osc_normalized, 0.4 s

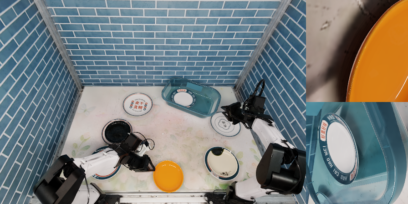R 414 -341 166, 71 32 -63, -55 -31 -77, 27. L 140 62 49, -14 -68 -72, -15 -70 70, 31. Camera -121 60 890, 63 -1 -77, -1 -100 1

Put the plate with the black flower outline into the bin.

[-0.239, -0.165, -0.027, 0.016, -0.023, -0.163, 0.41, 0.000, 0.000, 0.000, 0.000, 0.000, 0.000, 0.30]
